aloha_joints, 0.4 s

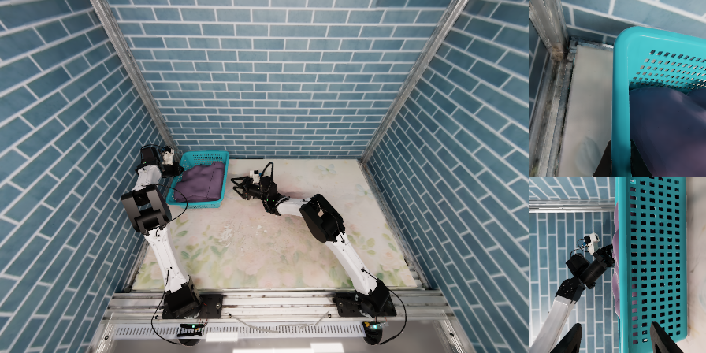R joints 40 149 102 46 -27 89, 469 195 114, 38 92 -3, -2 -2 -100, 59. L joints 25 142 123 -33 28 8, 589 494 88, 68 -19 -71, 2 -96 28, 13. Camera -56 60 799, 64 -1 -77, -1 -100 1
[0.440, 2.478, 2.140, -0.582, 0.484, 0.139, 0.14, 0.702, 2.609, 1.778, 0.801, -0.477, 1.561, 0.63]

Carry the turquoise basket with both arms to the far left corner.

[0.448, 2.449, 2.142, -0.628, 0.463, 0.131, 0.38, 0.702, 2.609, 1.778, 0.801, -0.477, 1.562, 0.63]
